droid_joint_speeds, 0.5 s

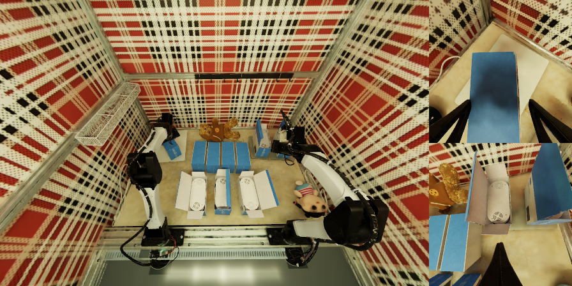R joints 1 83 70 -34 -1 10, 407 -292 207, 68 4 -74, -10 -99 -14, 0. L joints 1 124 111 -48 -17 -32, 535 367 138, 46 31 -83, 59 -81 3, 93. Camera -50 53 799, 63 0 -77, -1 -100 -1

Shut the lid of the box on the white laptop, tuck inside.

[0.00, 0.00, 0.00, 0.00, 0.00, 0.00, 1.00, 0.00, 0.00, -0.01, 0.00, 0.01, 0.00, 0.00]
